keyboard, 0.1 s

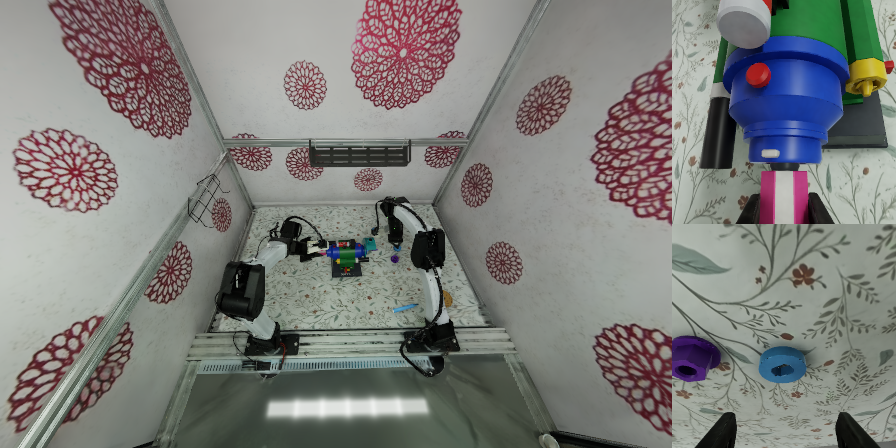R 307 811 579, 29 96 -6, 21 -1 98, 57. L -74 767 482, 69 68 27, 7 31 -95, 26. Camera 878, 0 76 65, 100 0 0

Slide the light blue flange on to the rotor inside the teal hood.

L> x26
